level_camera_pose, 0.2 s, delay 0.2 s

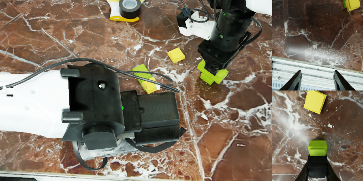R 180 644 410, 0 100 1, 67 0 74, 31. L -45 588 212, -1 97 26, 99 -3 15, 54. Camera 711, 0 88 47, 100 0 0
R545661352500600501567500574031 L489647303499597526599497515054

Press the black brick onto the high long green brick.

R545662353500600500567500574018
